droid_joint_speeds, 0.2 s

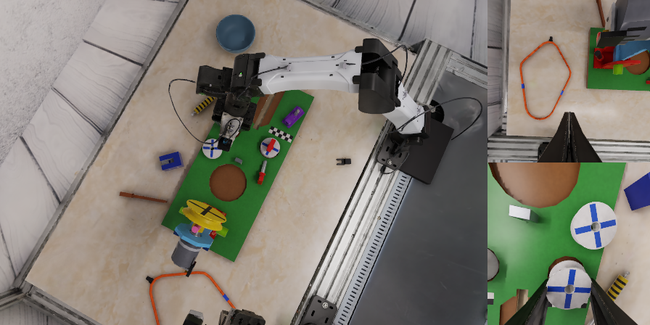R joints 20 134 113 -61 -15 -81, 446 -99 50, 5 30 -95, 98 19 11, 53. L joints -2 62 62 -65 -1 -5, 242 301 195, 42 0 -91, 5 -100 3, 0. Camera 318 72 845, 6 -12 -99, -89 -46 0

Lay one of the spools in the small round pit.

[0.00, 0.00, -0.01, 0.01, 0.00, 0.00, 0.59, 0.00, 0.00, 0.00, 0.00, 0.00, 0.00, 1.00]
